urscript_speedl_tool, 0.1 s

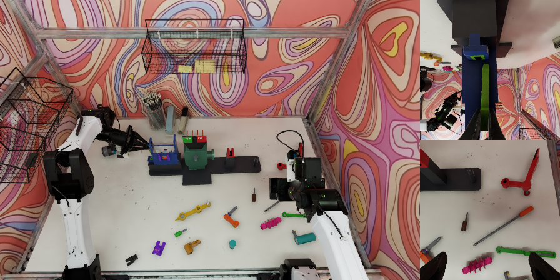R 249 697 387, 0 79 61, 100 -1 0, 92. L -250 736 584, 85 53 4, -2 -5 100, 8. Camera 880, 0 77 64, 100 0 0

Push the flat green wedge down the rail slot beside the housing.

speedl(in_tool([0.000, 0.000, 0.000, 0.00, 0.00, 0.00]), a=5) # right
rq_move(0) # right
speedl(in_tool([0.000, 0.000, 0.000, 0.00, 0.00, 0.00]), a=5) # left
rq_move(255) # left
